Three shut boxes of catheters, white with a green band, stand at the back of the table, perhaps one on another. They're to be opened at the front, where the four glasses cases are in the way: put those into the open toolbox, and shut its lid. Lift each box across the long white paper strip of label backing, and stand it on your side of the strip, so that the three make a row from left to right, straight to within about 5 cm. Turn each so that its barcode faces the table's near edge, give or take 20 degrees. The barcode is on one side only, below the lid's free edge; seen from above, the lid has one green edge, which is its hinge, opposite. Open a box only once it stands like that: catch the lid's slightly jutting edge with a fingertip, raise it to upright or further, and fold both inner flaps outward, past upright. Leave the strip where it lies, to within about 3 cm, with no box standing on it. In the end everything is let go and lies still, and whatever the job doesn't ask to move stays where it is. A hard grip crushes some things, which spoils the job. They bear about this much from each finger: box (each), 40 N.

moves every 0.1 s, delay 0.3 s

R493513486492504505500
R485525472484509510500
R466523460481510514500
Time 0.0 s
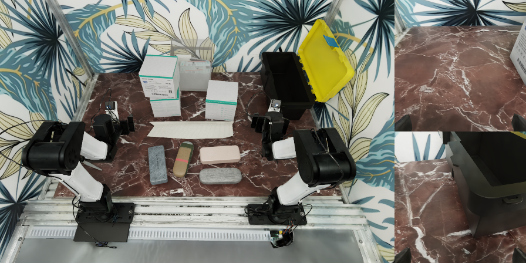C556 R575686396524538589597497475095 L415689398495535593600502504095

R453515454482510515500
R444503455485509515500
R443496458487510514500
R443493459487511512495
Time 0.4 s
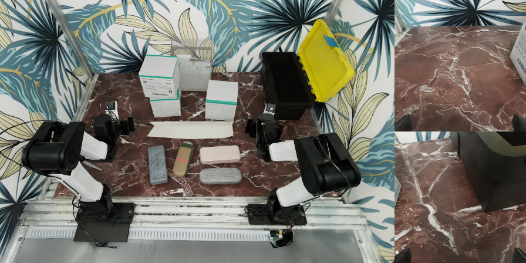C556 R562692387519554582597504475095 L415689398495535593600502504095

R444493459488511510495
R445494459488511507494
R447497458488510504500
R448497457488510500495
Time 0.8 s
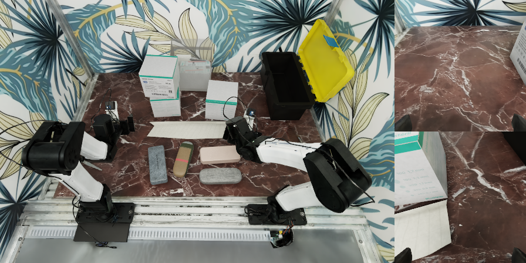C556 R540689378509564576596515476093 L415689398495535593600502504095

R448495458490510498500
R449494459492509494494
R452494461495508490500
R458497467499505484500
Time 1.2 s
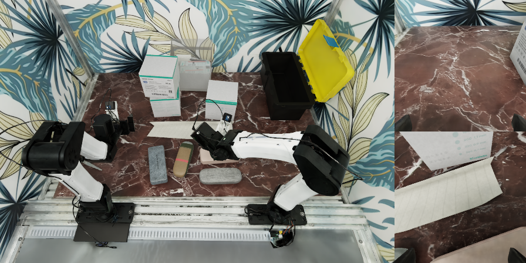C556 R511687364504575566595519474086 L415689398495535593600502504095

R463499474503503480500
R474504485505500481500
R482506493505499484500
R498501500505499488500
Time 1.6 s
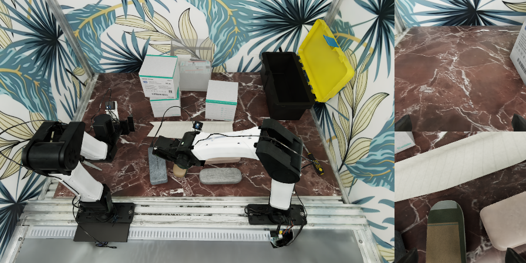C556 R488687353509578562596511473082 L415689398495535593600502504095

R504496503505500492500
R508493503505500494500
R508492502504500494500
R507493502504500494500
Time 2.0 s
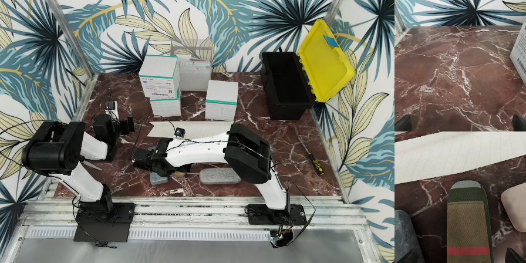C556 R481691351514577562597503475082 L415689398495535593600502504095

R507493502504500495500
R505494502504500496500
R504497501503501497500
R502498500
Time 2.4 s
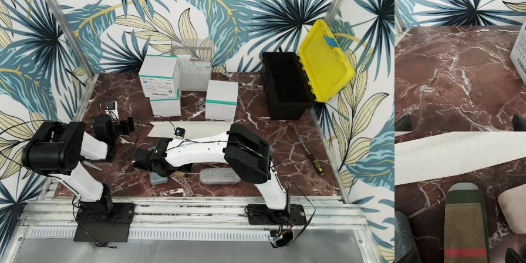C556 R482690351516576563597501475082 L415689398495535593600502504095

hold
hold
hold
hold
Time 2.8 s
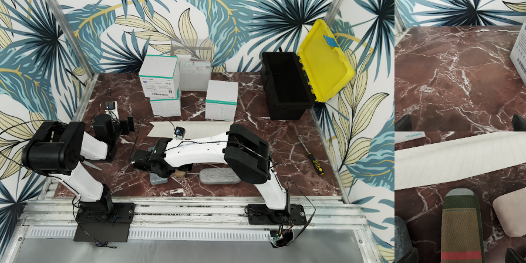C556 R483689352518574565597499474082 L415689398495535593600502504095

hold
R494512503500499503500
R489522505500499506500
R491533508500499505500
R497539509
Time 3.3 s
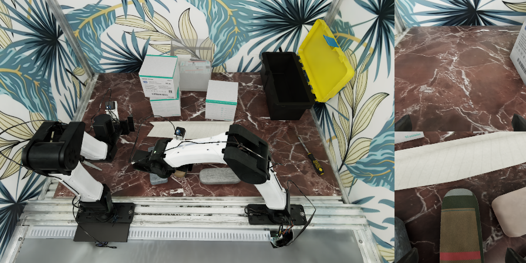C556 R483689352519573565597499474082 L415689398495535593600502504095

R502538510499499500500
R504534510
R506526508499499499500
R509520505498500497500
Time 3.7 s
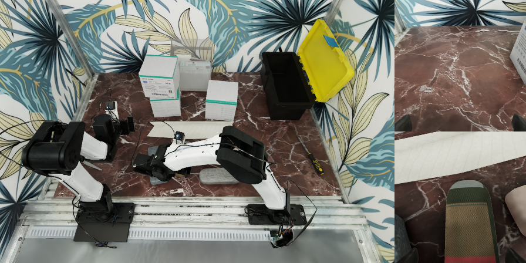C556 R482699353516573566597502474082 L415689398495535593600502504095

R507513503498500497500
R506509502
R505509502498499498495
R505509502498499498495
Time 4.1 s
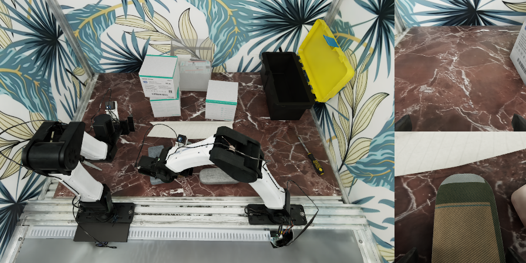C556 R483704354517573566597501474082 L415689398495535593600502504095

R505509502498499498490
R506508501498499498490
R506507501498500498490
R502504500498500499490
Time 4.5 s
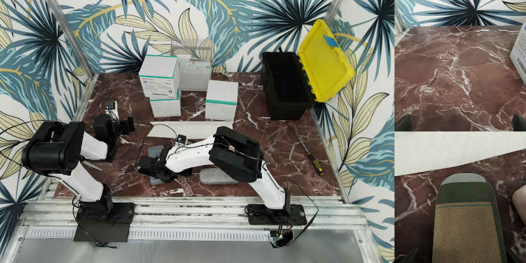C556 R483704354517573566597501474074 L415689398495535593600502504095

R500502499499500500490
R499501499499500501490
R499500499499500501490
R499500499499500501490
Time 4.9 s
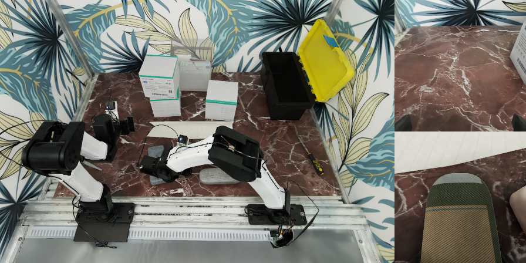C556 R485706355519573565597498474061 L415689398495535593600502504095

R499500499499500501495
R499500499499500501495
R499500499499500501495
R499500499499500501505
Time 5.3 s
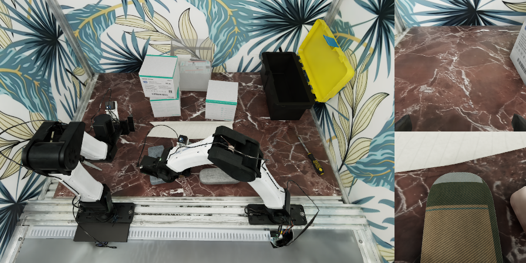C556 R485706355519573565597498474058 L415689398495535593600502504095

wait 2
R505490495496499496500
R511481490492497492500
R518457494486496495500
R524433501481496499500
R533418519484496504500
R539414533489494507500
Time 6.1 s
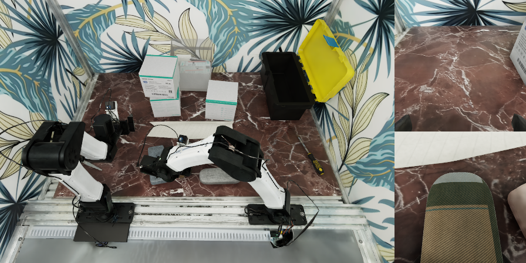C556 R486705352520577560597492477058 L415689398495535593600502504095

R550427539494492505500
R556440539496490503500
R560452540498488501500
R562459541499488500500
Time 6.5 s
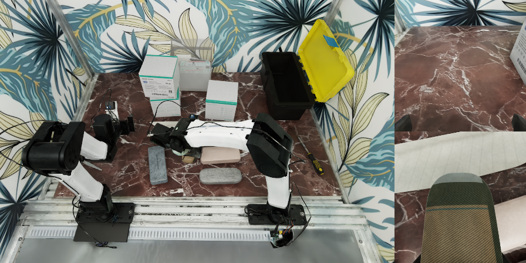C556 R497681362511587548597500477058 L415689398495535593600502504095

R563462543501487500500
R562464545503487501500
R562466547505486502500
R561466550507486502500
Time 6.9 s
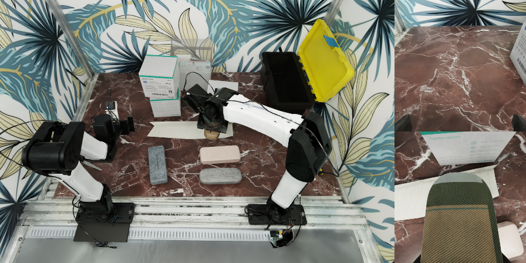C556 R516669374506589545598503480058 L415689398495535593600502504095

R560465554510486503500
R559462558513486503500
R559464562515486502500
R559471565515486500500
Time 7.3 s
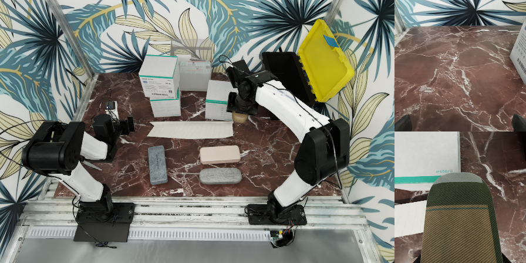C556 R541664387502591542599505484058 L415689398495535593600502504095

R560478567516485498500
R562480569518486497500
R563482572522485495500
R564483575524486493500
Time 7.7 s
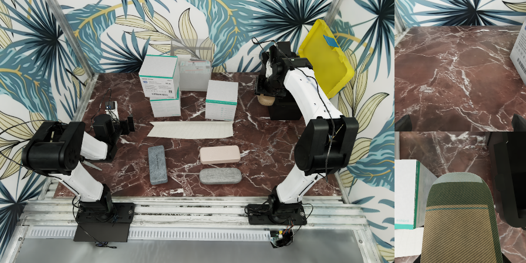C556 R565658404497587549599509490058 L415689398495535593600502504095

R560496577523487489500
R556507578522489486500
R538520570516494485500
R523527562512499486500
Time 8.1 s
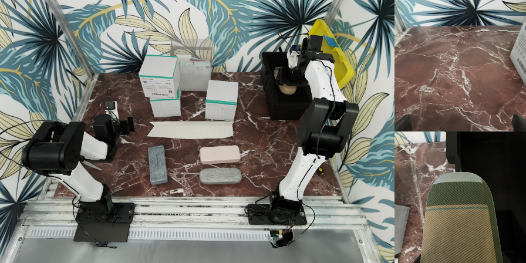C556 R592661424495580560600507500058 L415689398495535593600502504095

R511525557510500486500
R507522555510501486500
R507519554510500485500
R508519552510501485500
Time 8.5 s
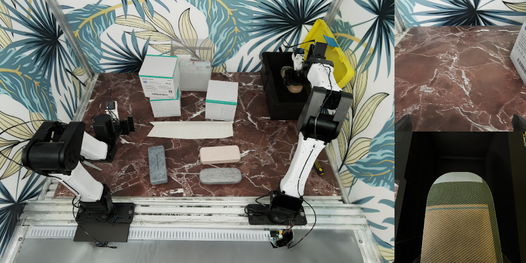C556 R602676438499578562600498504058 L415689398495535593600502504095

R509518549509501485500
R508519546508501485500
R506515542508501487500
R505513539507501488500
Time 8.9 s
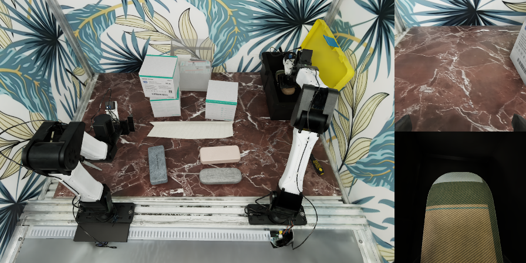C556 R603693451507578562599487506058 L415689398495535593600502504095

R504507534507501490500
R503501531507501492500
R501496524507500494500
R500498520506500495500
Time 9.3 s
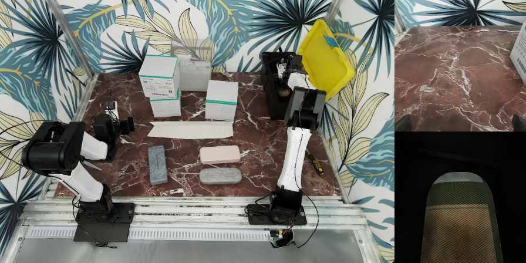C556 R604704460512577562598479507058 L415689398495535593600502504095

R500498514505501496500
R500497512504501497500
R500497510503501497500
R499497509503501497500
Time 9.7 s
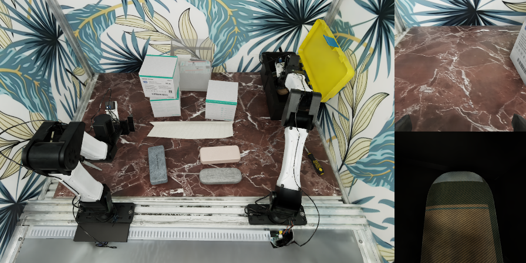C556 R604704464514575565597476507058 L415689398495535593600502504095

R500497508503501497500
R499497507503501497500
R500497507503501498500
R500497506502501498500
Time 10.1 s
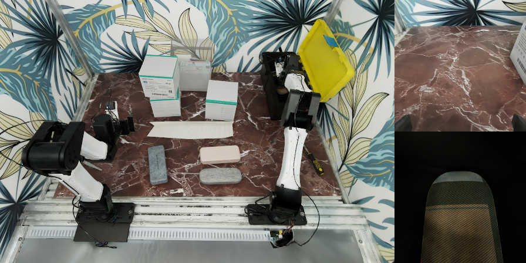C556 R604704464514574565597476507058 L415689398495535593600502504095

R500498505
R500498503
R500498501
hold
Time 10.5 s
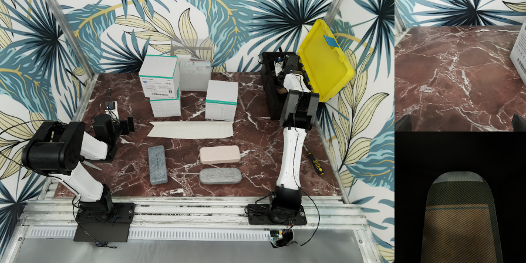C556 R604704466516573566596473506058 L415689398495535593600502504095

hold
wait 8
R500499500501500500514
R500498500501500500510
R500499500500500500506
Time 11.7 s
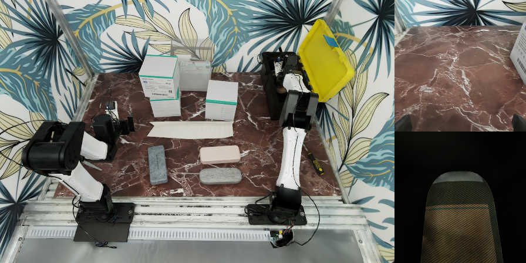C556 R604704466517573566596473506058 L415689398495535593600502504095

R502501498
R502501497
R501501497
R497492488499500506500
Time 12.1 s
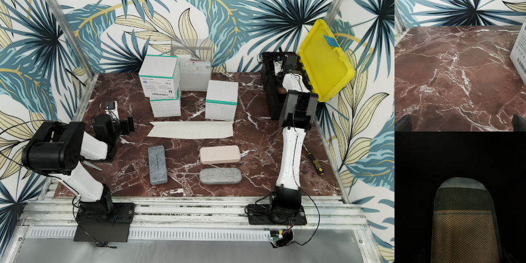C556 R604704467516572567596473505068 L415689398495535593600502504095

R492483480498499511500
R488468465497499515500
R484452457497499518500
R484436450498499520500
R484426449500499520500
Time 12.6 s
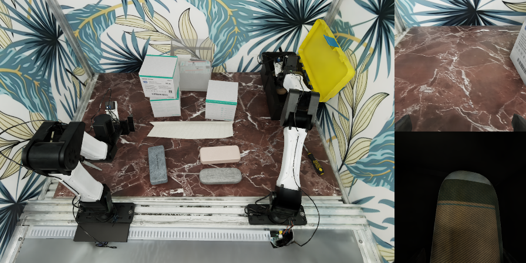C556 R603704463514574566597476506068 L415689398495535593600502504095

R484425441500497518500
R485431433498494516500
R480446425496487510500
R475457422496480504500
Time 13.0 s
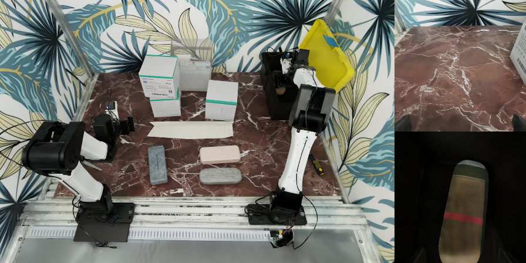C556 R600687449503577564599491507068 L415689398495535593600502504095

R461474416494475500500
R453484414493473499500
R446494414492472499504
R442499415491471499505
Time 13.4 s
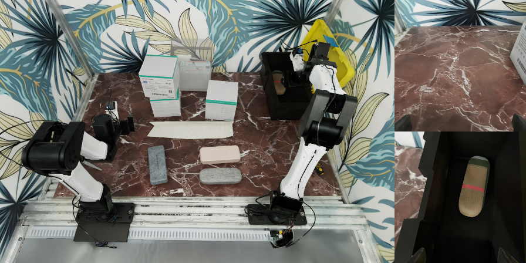C556 R596667425490577563598498519068 L415689398495535593600502504095

R438505416491471500506
R437509416490471500500
R439513416490471500500
R440514417491470499500
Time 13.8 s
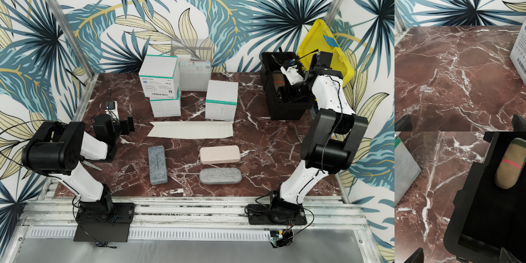C556 R583664403479581555592496540072 L415689398495535593600502504095

R441517419491470499505
R443519420491469499505
R444521424493469499506
R445523426494468498500
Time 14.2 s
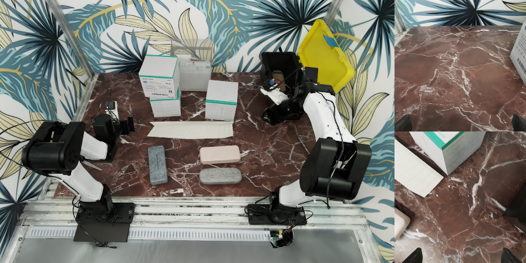C556 R564667380468585541576497565075 L415689398495535593600502504095

R443526430496465499500
R444527435498463499500
R450532443499464499500
R456533451501465500500
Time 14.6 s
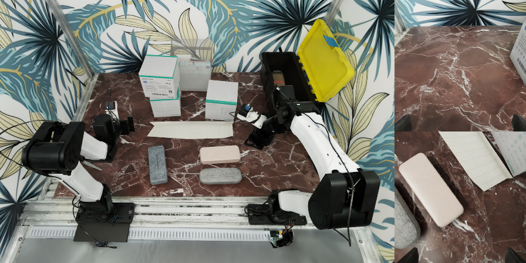C556 R544672358459587525548497587082 L415689398495535593600502504095

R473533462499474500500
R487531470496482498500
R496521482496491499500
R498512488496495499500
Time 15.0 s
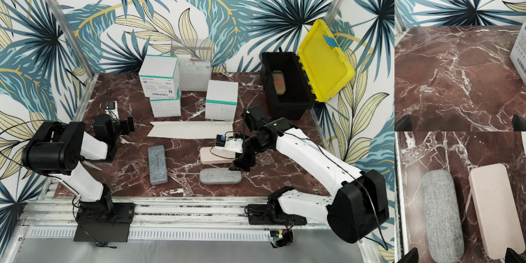C556 R527682340453588506509498600082 L415689398495535593600502504095

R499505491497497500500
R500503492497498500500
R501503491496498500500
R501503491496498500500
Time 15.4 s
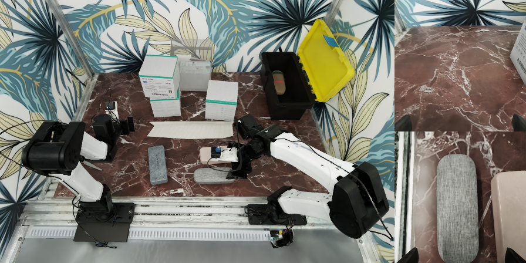C556 R525688336454589501499499600082 L415689398495535593600502504095

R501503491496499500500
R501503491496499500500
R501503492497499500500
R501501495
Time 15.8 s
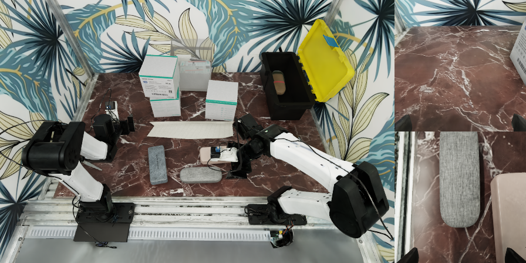C556 R525688336454589500498499600082 L415689398495535593600502504095

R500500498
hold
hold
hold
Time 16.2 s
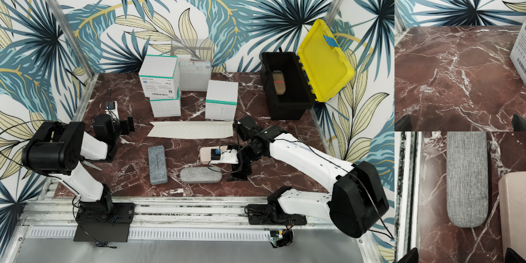C556 R525689334454589497498502600082 L415689398495535593600502504095

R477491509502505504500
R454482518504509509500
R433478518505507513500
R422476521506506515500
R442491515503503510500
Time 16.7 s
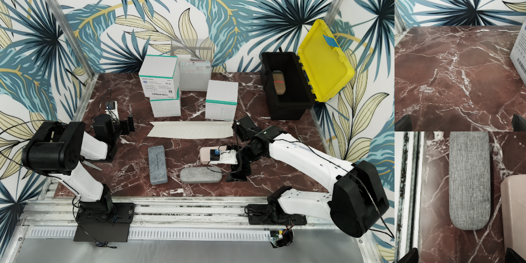C556 R522689333453588496497503600082 L415689398495535593600502504095

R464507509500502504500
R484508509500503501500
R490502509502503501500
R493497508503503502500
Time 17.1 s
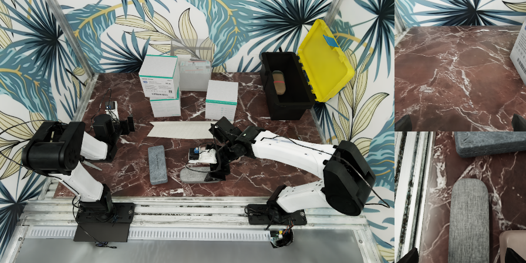C556 R504687333447584495494502600082 L415689398495535593600502504095

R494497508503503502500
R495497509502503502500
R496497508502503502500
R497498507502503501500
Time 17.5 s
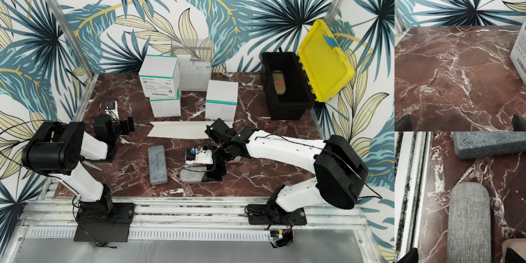C556 R502689333447585494494504600082 L415689398495535593600502504095

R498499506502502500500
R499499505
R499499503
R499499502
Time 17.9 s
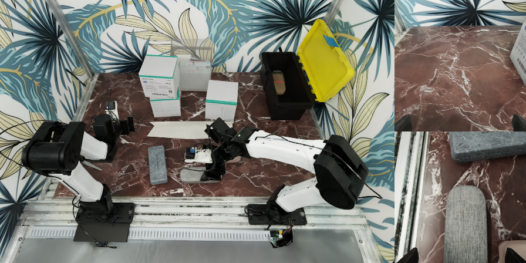C556 R501688334446584495495502600082 L415689398495535593600502504095

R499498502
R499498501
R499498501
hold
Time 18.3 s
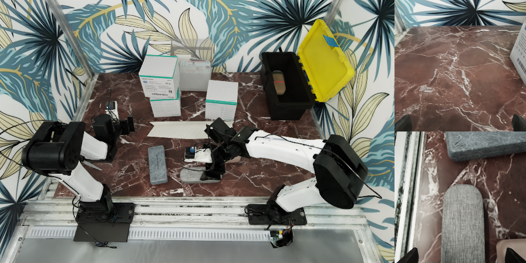C556 R501689335446584497496502600082 L415689398495535593600502504095

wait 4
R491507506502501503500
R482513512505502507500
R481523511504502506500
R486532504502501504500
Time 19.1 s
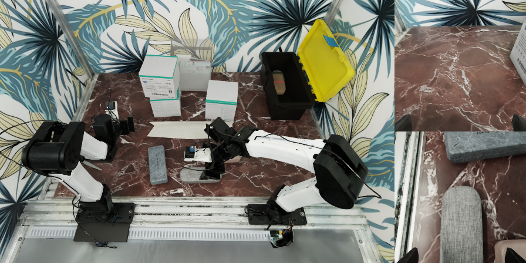C556 R501688336446584497496501600082 L415689398495535593600502504095

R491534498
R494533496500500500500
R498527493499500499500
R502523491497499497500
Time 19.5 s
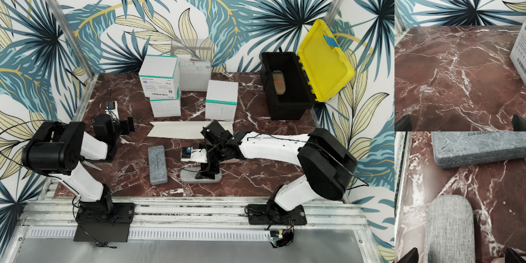C556 R496695338443582500497499600082 L415689398495535593600502504095

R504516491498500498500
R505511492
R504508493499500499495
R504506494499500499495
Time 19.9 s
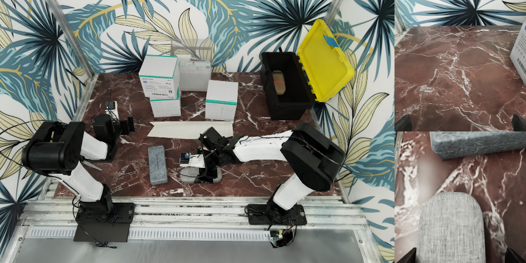C556 R495703337444583498497500600082 L415689398495535593600502504095

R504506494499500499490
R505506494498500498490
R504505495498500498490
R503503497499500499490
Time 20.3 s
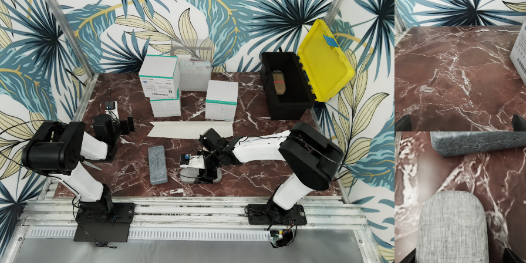C556 R495704337444583498497500600076 L415689398495535593600502504095

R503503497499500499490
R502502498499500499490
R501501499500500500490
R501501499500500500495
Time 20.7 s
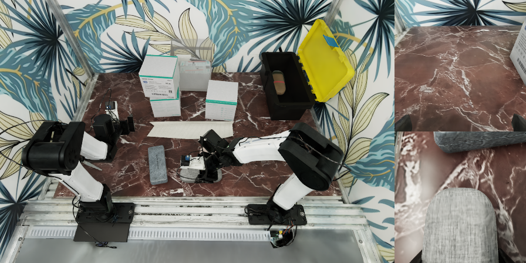C556 R496705336445584497497501600060 L415689398495535593600502504095

R501501499500500500495
R501501499500500499495
R501501499500500499505
hold
